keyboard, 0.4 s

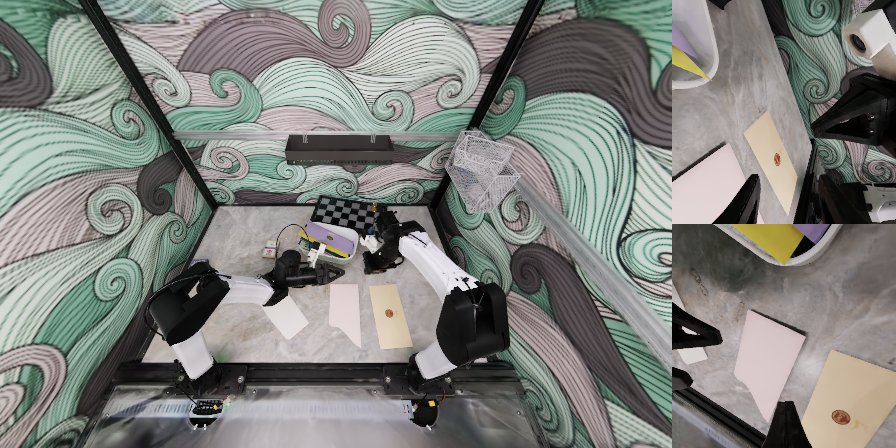R 106 659 350, -37 93 4, 89 34 31, 0. L 11 673 348, 95 24 21, 30 -89 -33, 44. Camera 801, 0 76 65, 100 0 0

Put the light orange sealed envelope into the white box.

R> d88 f52 s25 i2 e8 l10 L> d74 f29 s74 k12 e2 l1
